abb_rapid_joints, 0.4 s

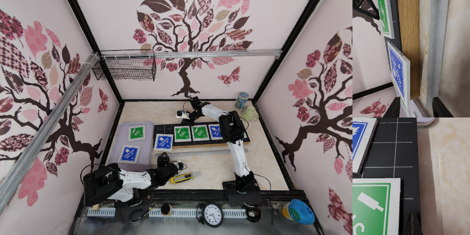R joints 20 133 104 -41 -40 -60, 443 -23 54, 2 69 -72, 100 -4 -1, 0. L joints -71 77 16 11 -52 47, 207 115 53, 88 -11 -47, -46 8 -88, 42. Camera -148 54 902, 61 -4 -79, -10 -99 -3
T_ROB_R: MoveAbsJ [20.3,132.7,103.9,-41.2,-39.9,-59.6], vmax, fine, tool0;
T_ROB_R: g_MoveTo 0.0;
T_ROB_L: MoveAbsJ [-71.0,77.5,16.3,11.1,-51.8,47.4], vmax, fine, tool0;
T_ROB_L: g_MoveTo 41.9;

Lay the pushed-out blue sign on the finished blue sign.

T_ROB_R: MoveAbsJ [20.6,131.6,103.8,-40.5,-40.0,-58.9], vmax, fine, tool0;
T_ROB_L: MoveAbsJ [-70.3,77.5,14.8,14.3,-54.6,47.5], vmax, fine, tool0;
T_ROB_L: g_MoveTo 43.0;
